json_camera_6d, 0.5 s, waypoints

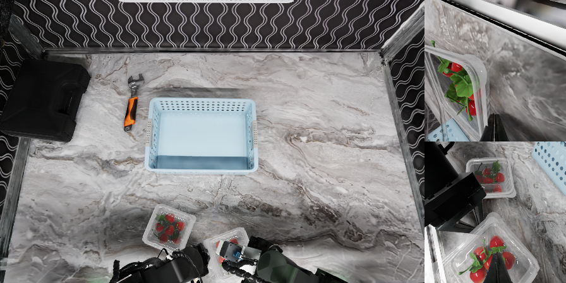R 46 260 643, -68 -5 74, 40 -87 31, 0. L -14 288 694, 55 5 83, -76 45 47, 0. Camera 772, 2 -32 -95
{"right": {"position": [0.046, 0.260, 0.643], "rotation": [-0.622, -0.499, -0.603, 0.395, -0.865, 0.308], "gripper": 0.000}, "left": {"position": [-0.014, 0.288, 0.694], "rotation": [0.349, 0.891, -0.289, -0.757, 0.450, 0.473], "gripper": 0.000}}

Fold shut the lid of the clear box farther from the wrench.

{"right": {"position": [0.039, 0.268, 0.662], "rotation": [-0.619, -0.503, -0.603, 0.410, -0.862, 0.298], "gripper": 0.000}, "left": {"position": [-0.007, 0.284, 0.690], "rotation": [0.349, 0.891, -0.290, -0.745, 0.452, 0.490], "gripper": 0.000}}
